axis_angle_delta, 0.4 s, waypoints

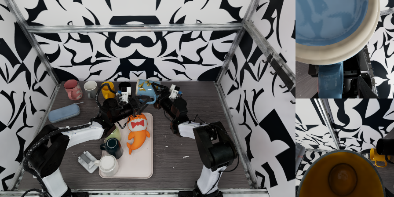R 456 -97 245, 77 62 13, 12 6 -99, 88. L 381 -67 250, 49 -87 2, -18 -8 98, 44. Camera -118 -64 897, 62 -1 -78, -1 -100 0

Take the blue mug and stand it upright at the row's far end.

right position: 1.0 -1.9 0.7; rotation: -0.12 -0.97 -0.20 1.8; gripper: 6.9
left position: -1.0 2.0 -0.9; rotation: 0.61 0.78 0.15 1.4; gripper: 4.4
